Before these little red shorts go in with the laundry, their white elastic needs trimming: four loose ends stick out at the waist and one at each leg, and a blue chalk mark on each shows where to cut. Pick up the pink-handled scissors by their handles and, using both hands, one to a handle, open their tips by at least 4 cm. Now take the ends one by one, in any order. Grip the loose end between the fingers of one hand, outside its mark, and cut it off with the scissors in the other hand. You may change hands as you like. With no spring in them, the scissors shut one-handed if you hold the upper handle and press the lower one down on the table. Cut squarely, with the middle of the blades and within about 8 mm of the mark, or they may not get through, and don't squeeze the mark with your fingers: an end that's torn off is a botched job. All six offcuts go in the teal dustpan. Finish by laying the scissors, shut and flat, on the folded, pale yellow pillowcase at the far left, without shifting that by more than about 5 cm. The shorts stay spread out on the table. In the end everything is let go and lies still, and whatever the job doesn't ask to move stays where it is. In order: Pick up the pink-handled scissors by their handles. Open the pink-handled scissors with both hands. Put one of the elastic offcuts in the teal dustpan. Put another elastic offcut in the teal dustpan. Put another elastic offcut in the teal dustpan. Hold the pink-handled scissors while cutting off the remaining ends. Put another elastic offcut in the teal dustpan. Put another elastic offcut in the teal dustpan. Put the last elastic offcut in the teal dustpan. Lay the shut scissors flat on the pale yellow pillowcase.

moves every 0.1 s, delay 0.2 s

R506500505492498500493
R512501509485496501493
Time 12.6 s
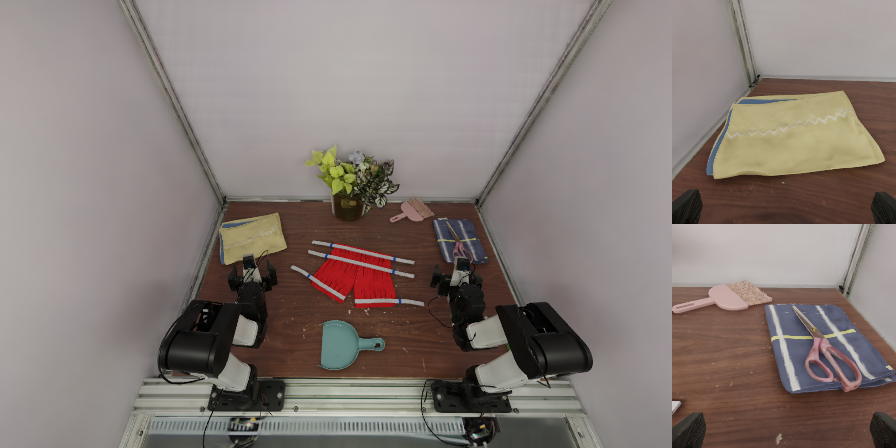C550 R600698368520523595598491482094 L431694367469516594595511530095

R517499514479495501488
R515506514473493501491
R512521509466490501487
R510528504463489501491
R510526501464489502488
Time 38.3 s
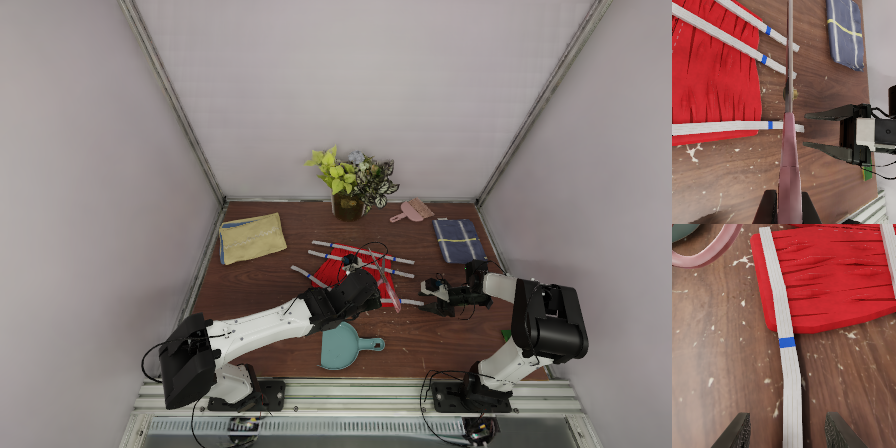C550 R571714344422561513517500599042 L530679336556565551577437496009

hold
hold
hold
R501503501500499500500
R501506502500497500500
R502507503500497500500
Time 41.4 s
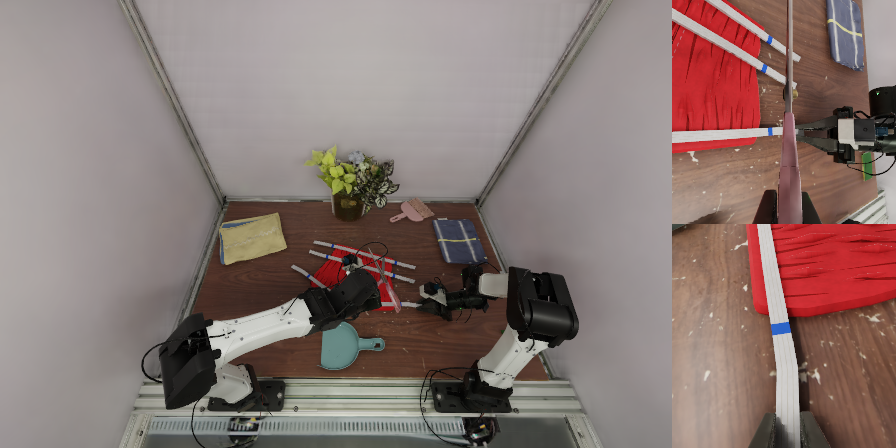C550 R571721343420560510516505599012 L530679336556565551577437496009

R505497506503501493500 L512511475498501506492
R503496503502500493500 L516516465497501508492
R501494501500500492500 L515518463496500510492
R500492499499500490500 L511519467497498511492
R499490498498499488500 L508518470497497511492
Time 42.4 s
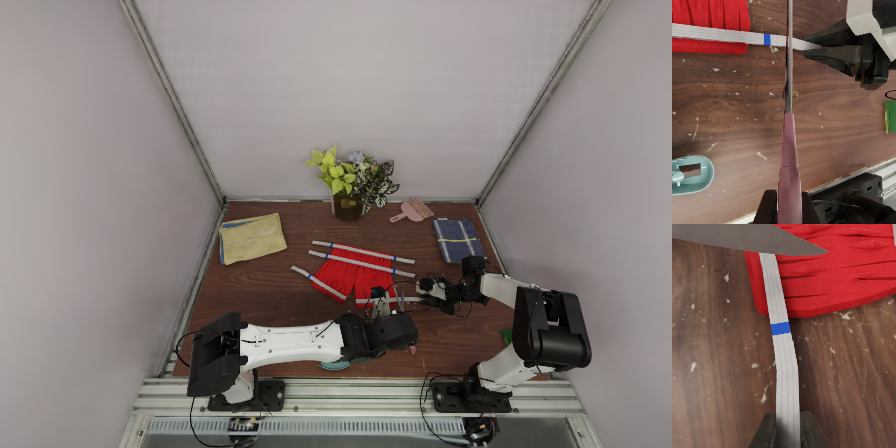C550 R572715346436575515517495598012 L545688309549578539586449494009

R499487497496501487500 L501523486500496510492
R498487496496501487500 L498524497501496508492
R497486496496501485500 L498524507502496505492
R498488497497501488500 L499521516503496504492
R500492497497501492500 L499520522503497504492
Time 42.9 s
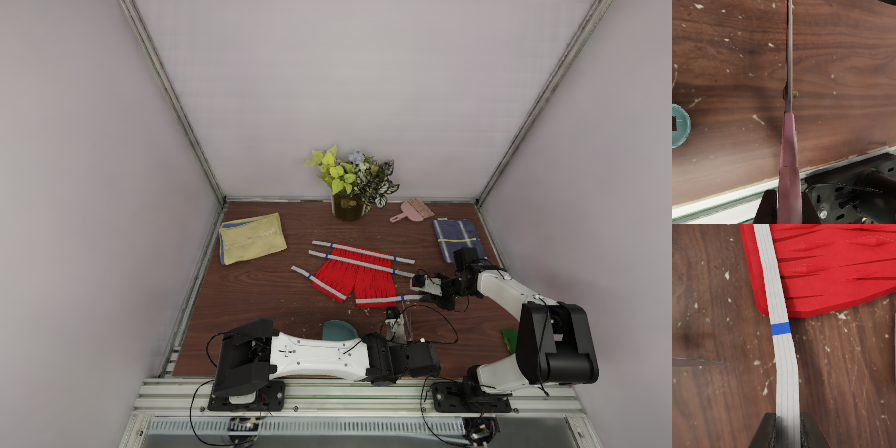C550 R571710346451586514516493598012 L550696300543583536589455495009

R502497496497501497500 L497515528502497504492
R501498497497500499500 L496511529502498503492
R500498498 L496508523502500503492
R500498498 L497508517502501503492
R499499498 L498508513502502503492
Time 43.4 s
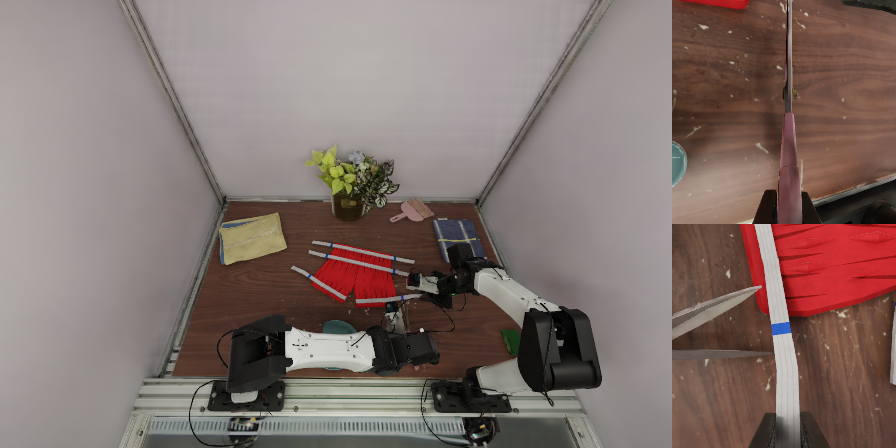C550 R570708346456589513517493598012 L551700309541583539590456499009

R499500498 L498509513502501503492
R499500499 L498508512502501503492
L498509511504500503492
L498509509505499503492
R499501499 L498511506507497503492
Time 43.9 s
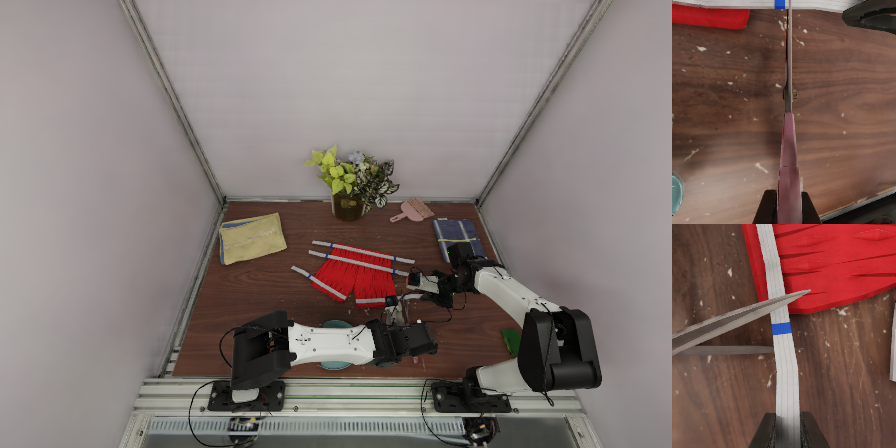C550 R571707345457589513517494598012 L552701312541582539590456498009

R499501499 L497512505510496504492
R499501499 L496510505509496504492
L494508504507497503492
L492507505505497503492
L491507506504497503492
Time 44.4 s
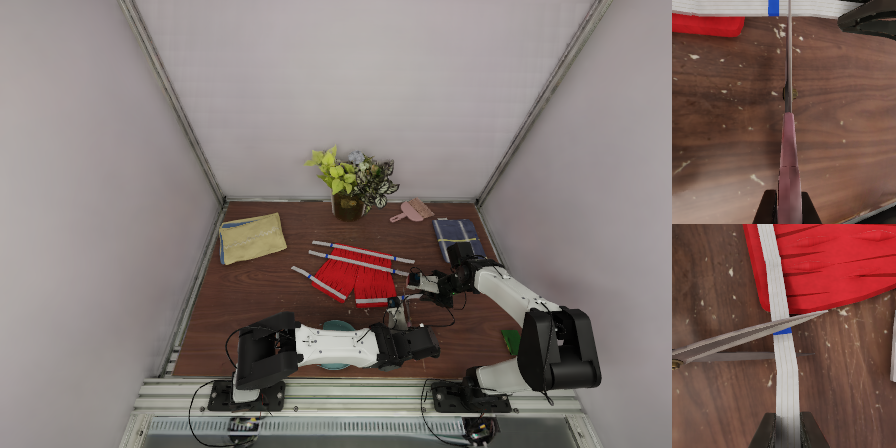C550 R571707345457589512516494599012 L554702313541580544590456496009

L491508505503497504492
L490509505503497504492
L490509504502498504492
L491509502501499504492
L493507501501499504492
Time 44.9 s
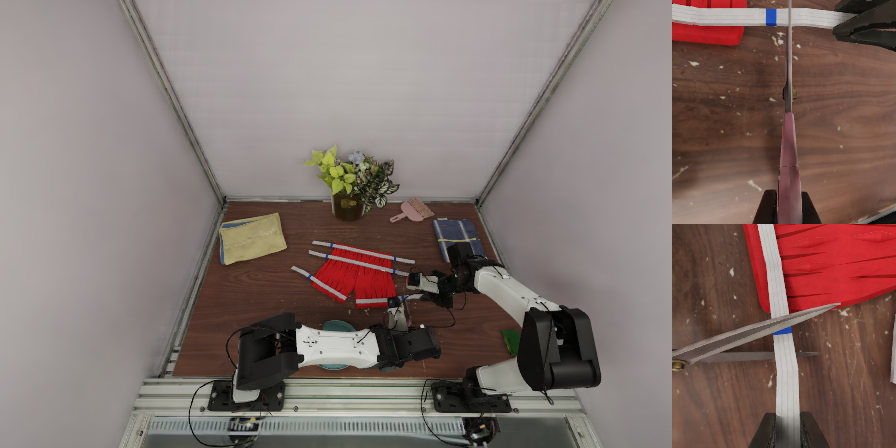C550 R571707345457589512516494599012 L553702314540578547590456497009

L496505500
L497503500
L498502499
L498501498
hold
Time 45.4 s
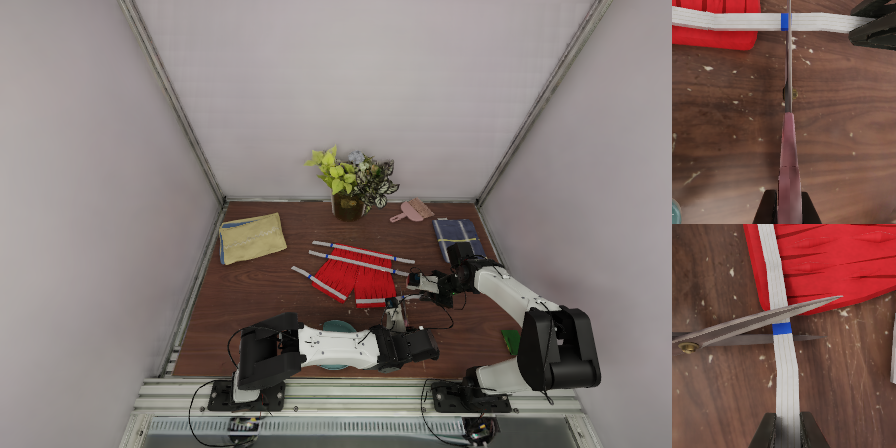C550 R570707345457589512516494599012 L552704315537579549591458498009

hold
hold
hold
hold
hold
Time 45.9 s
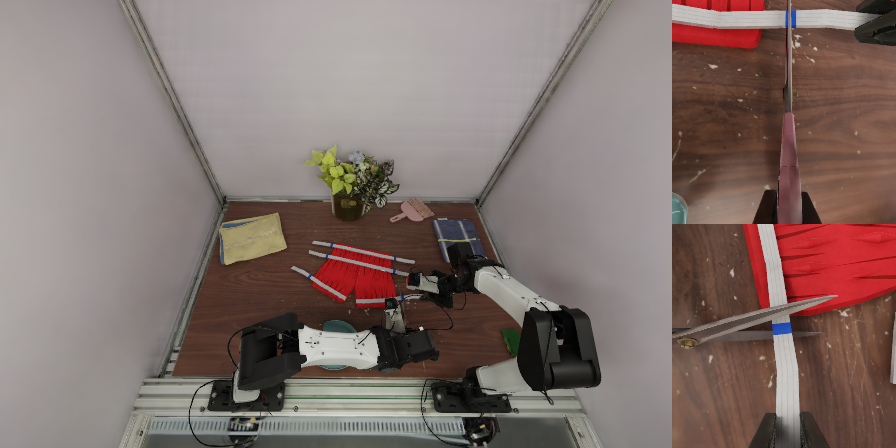C550 R570707345456589512516494599012 L551704314537579549591459498009

L503500499502499499492
L504502499505498498492
L505504499507497498492
L505506500508496498492
L504506502509495498492
L504506502509495498492
L503505503510494498492
L503505503510494498492
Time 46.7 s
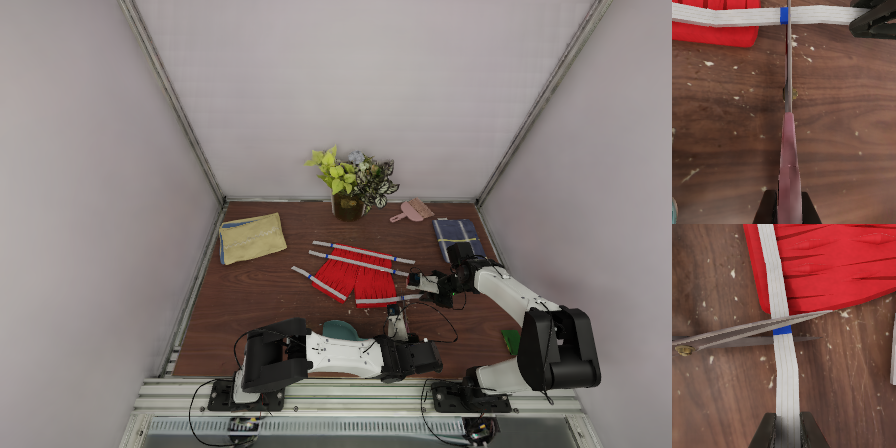C550 R570707345456589512516495599012 L553706312535575556592460496009

L503505503510494497492
L503504503510494497492
L503504503509494497492
L503504503509494498492
L502503504507495498492
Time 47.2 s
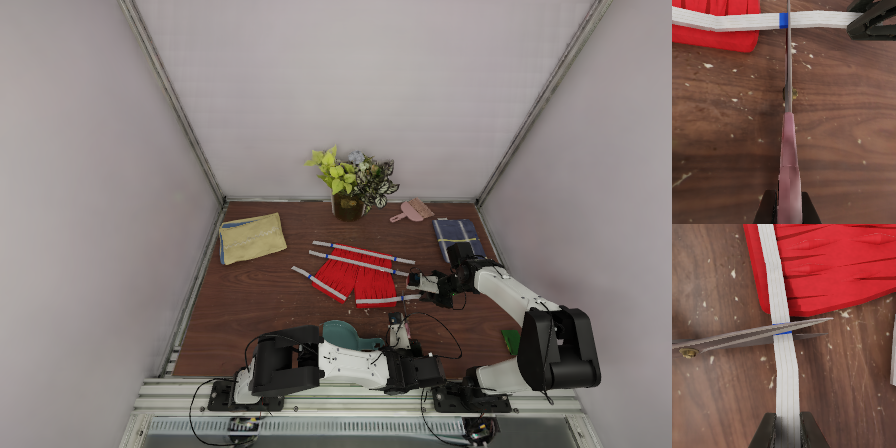C550 R570707345456589512516495599012 L554709312533568566591460496009

L502500504505497498492
L503495505503498497492
L503494505503498497492
L502495504502498497492
L502495504502498498492
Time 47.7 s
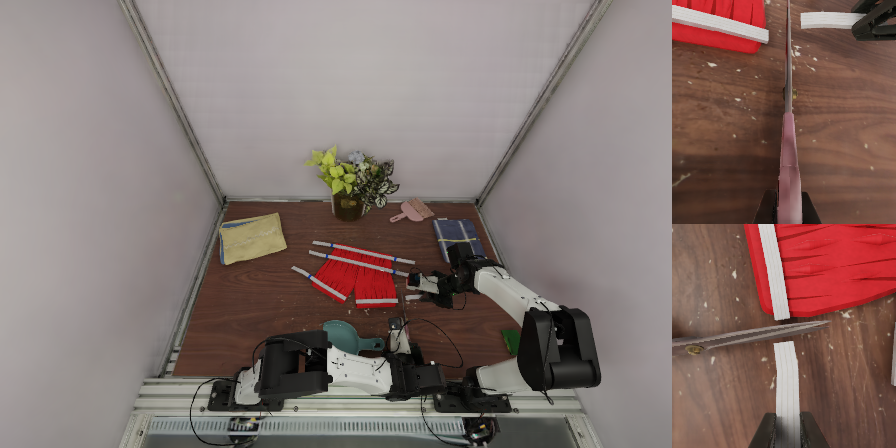C550 R570707345456589512516495599012 L554711311531565569592460497009

L502496503502498498492
L502497503
L502498502
L502499501
hold
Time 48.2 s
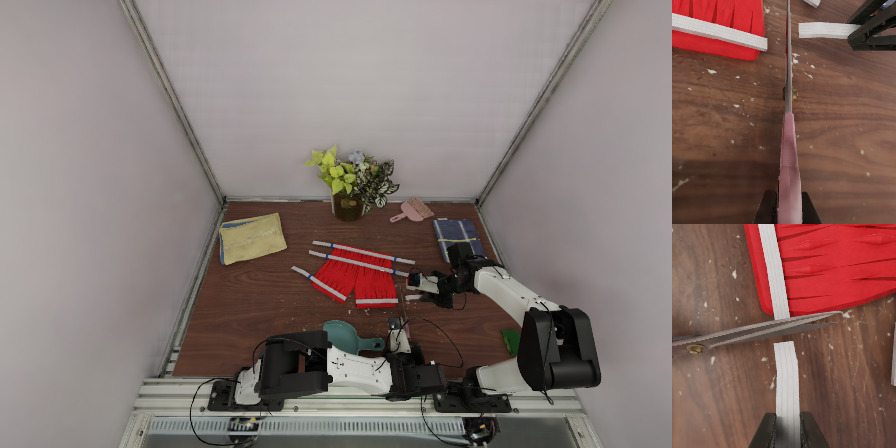C550 R570707345456589512516495599012 L554710312531563571591459497009

hold
hold
hold
hold
hold
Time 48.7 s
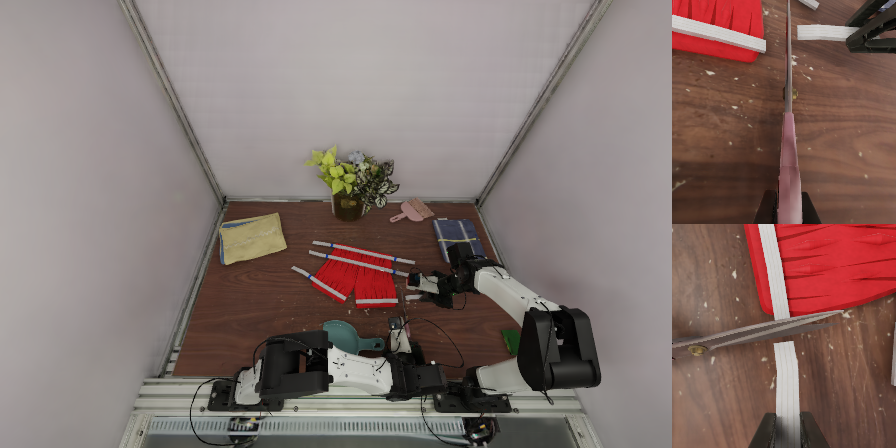C550 R570707345456589512516495599012 L555710313531563572591458497009

hold
L496486501496502500492
L491472502492504501492
L491468500491505500492
L487457502489506500492
L485453503488507500492
L486463501489507501492
R492494497 L479467503489507501492
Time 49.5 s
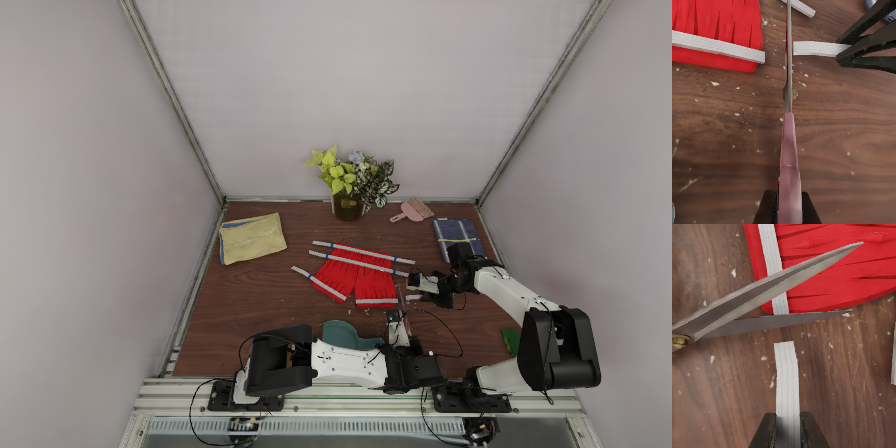C550 R570708345456589512516495599012 L552700314533568566591458498009

R485489493500499501500 L472472503488508502492
R484487492 L472478503489508502492
R475488487500498502500 L465482505490507502492
R468492483 L460490504491507503492
R462496479499498503500 L455494505491507504492
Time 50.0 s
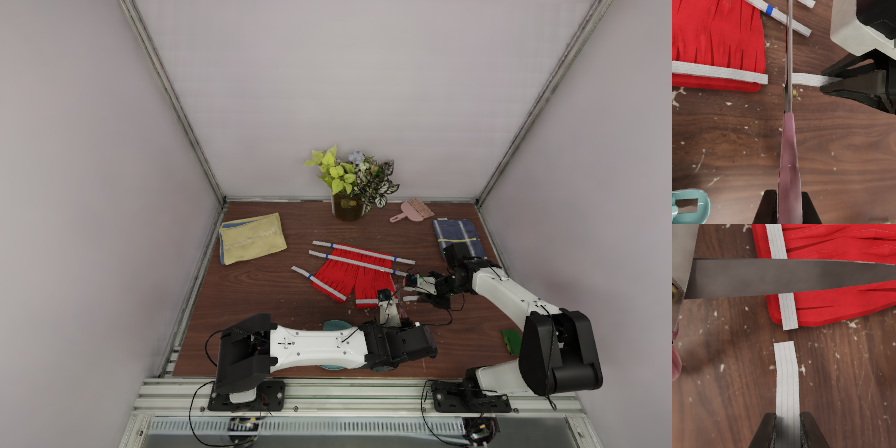C550 R566706343456589511514495599012 L544687318537573558589455500009

R461498478499499503500 L454493507491507503492
R462498482500500504500 L456491507492507501492
R461497483501501504500 L456491507492508501492
R472497491502502503500 L469495501493508501492
R472496492502502504500 L470496500493508500492
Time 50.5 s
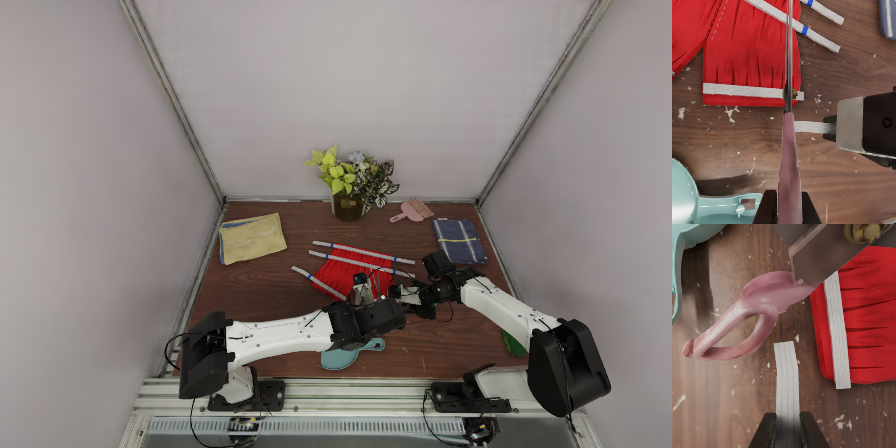C550 R551706332453588504507499600012 L527683325535578552591458502009

R468496490502502504500 L468497500492509500492
R462497486502500504500 L460496504492508500492
R470496490502500504500 L470495501493507500492
R471495492502502505500 L472494499494508499492
R468496491502502505500 L470496498492509499492
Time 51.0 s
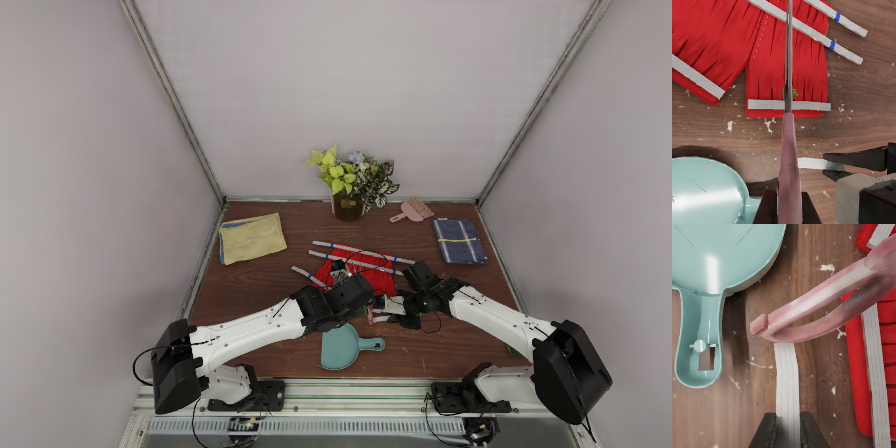C550 R539706325452587501503500600012 L513680331535581548591458504009

R461497485501500505500 L462494502492509499492
R469497490501500504500 L471495499494508499492
R470498492501502504500 L474495495493510499492
R466498492501502504500 L473496496492511498492
R458497488502500505500 L466492501492510497492
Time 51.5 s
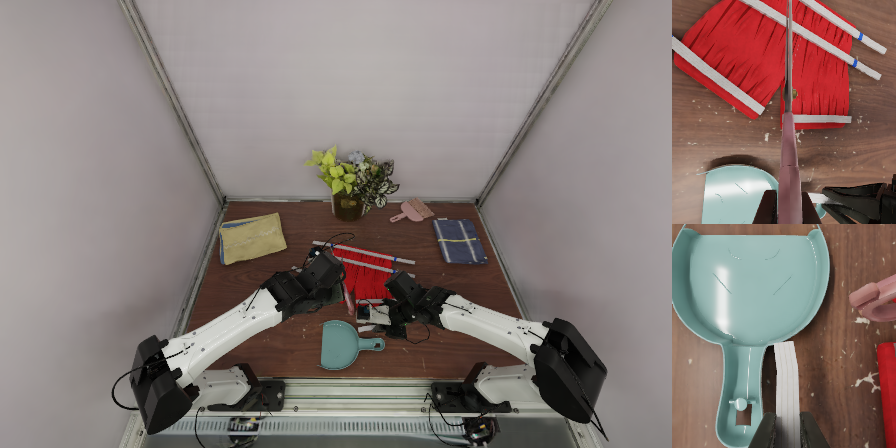C550 R529706319450586500503502600012 L500677336534584543592460505009

R465495493502500505500 L476488499495508496492
R462494496503501507500 L494487492498510495492
R460494496503501507500 L507488488499510494492
R462496496503501507500 L509490489500509494492
R468502497503501507500 L509490491500507494492
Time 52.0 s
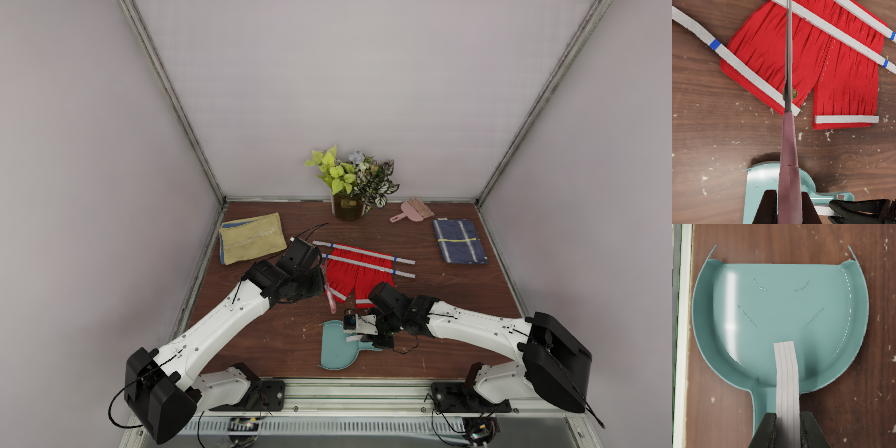C550 R519708312449586497500503600012 L489678339532588536593463507009

R475505502503502507500 L508489492501506494492
R479508504503502506500 L507491494501505494492
R485511503503501505500 L505493496500503496492
R489511502502500504500 L504498498
R491509502502500504500 L502500500
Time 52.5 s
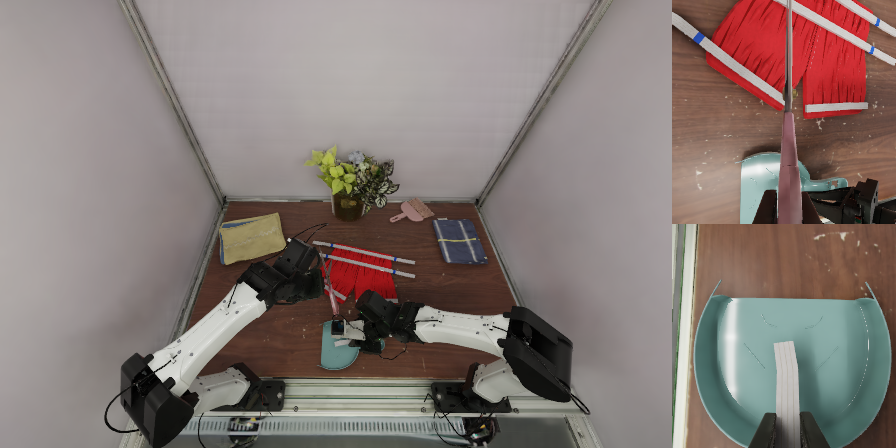C550 R512712311447585498500503600012 L490675336538586534591459501009

R491507503502500504500
R492507502502500504500 L500501502
R492507502502500504500
R493507501502500504500
R493504501502500503500 L500502501
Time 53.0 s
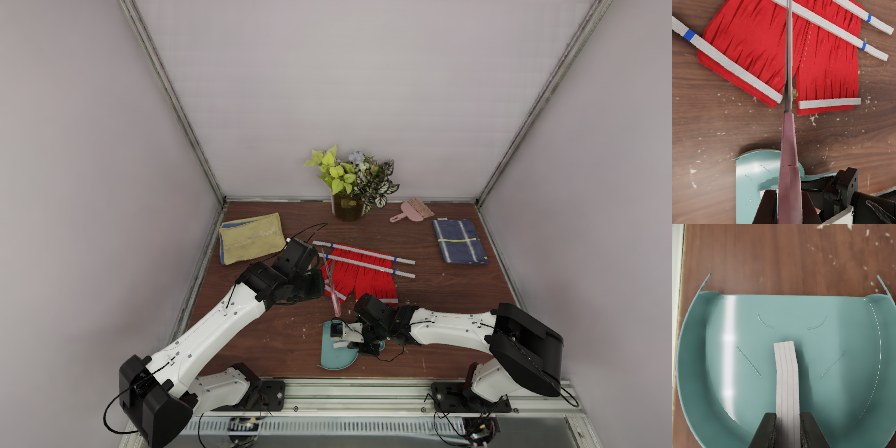C550 R511717311447585498500503600012 L491675336539585534591458501009

R493501501502500503500 L499502501
R492499502502500503500
R493499501502500503500
R493499501502500503500
R493499501502500503500
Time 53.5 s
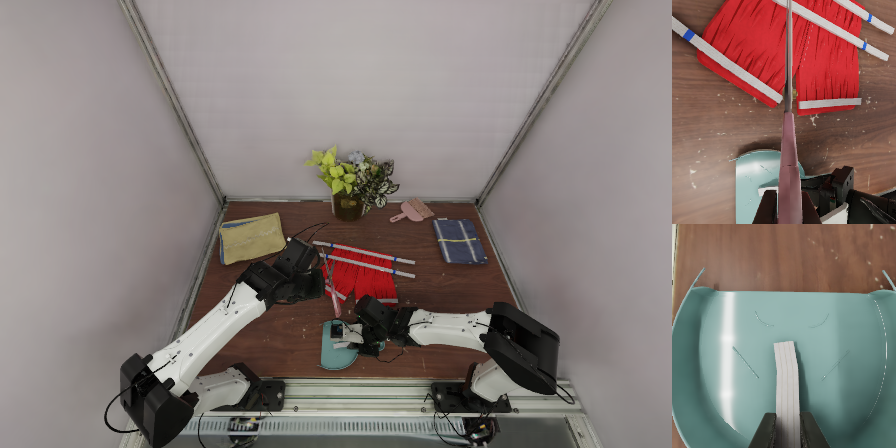C550 R511718311446584498500502600012 L491675336539586533591458501009

R495500501
R497500500
hold
hold
hold
